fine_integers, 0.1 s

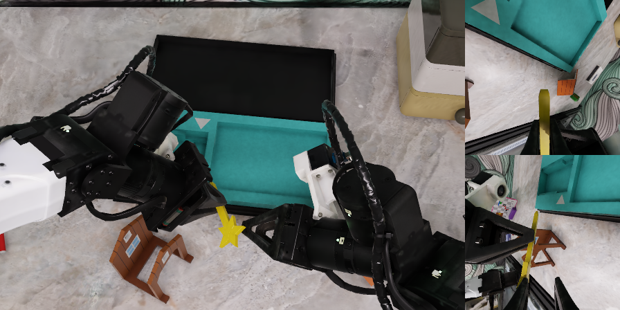R 204 -34 143, 34 79 -51, 11 -58 -81, 26. L 245 21 136, 11 -59 -80, 43 -69 57, 9. Camera -24 -11 731, 50 1 -87, 1 -100 -1
20406,-3448,14344,-21396,742,-4415,2587,24489,2062,13640,24224,6009,-499,902

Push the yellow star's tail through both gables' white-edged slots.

19221,-3754,15193,-21242,324,-4151,3168,25193,3017,13198,24511,6410,-37,0
